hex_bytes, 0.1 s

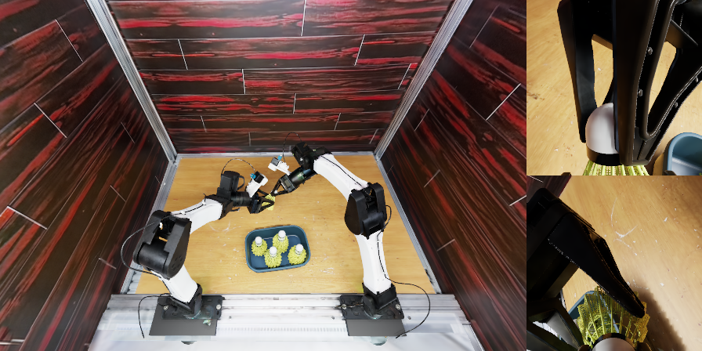R 34 704 486, -78 57 -25, 32 71 64, 25. L 7 723 467, 88 41 24, 37 -29 -88, 47. Camera 884, -2 77 63, 100 2 0

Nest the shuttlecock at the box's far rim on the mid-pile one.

800800800800800800C89800800800800800800840
